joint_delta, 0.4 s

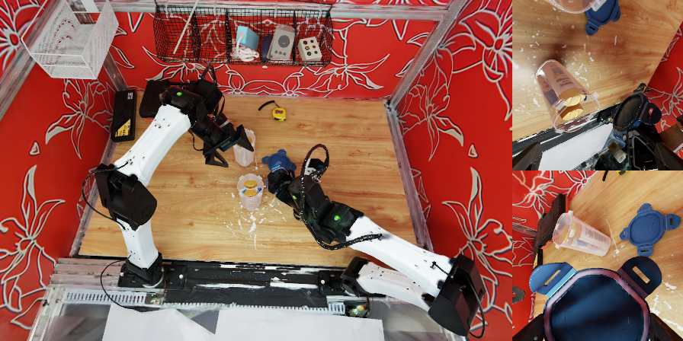R joints 52 62 40 -14 18 67, 250 -78 178, 73 41 -54, -11 -72 -69, 86. L joints -25 110 111 -83 38 -38, 310 55 223, -13 -62 -78, 23 -78 58, 92. Camera -112 -10 908, 48 1 -88, 4 -100 1

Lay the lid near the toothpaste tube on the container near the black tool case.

R456510445758416485489 L535561578458627333501
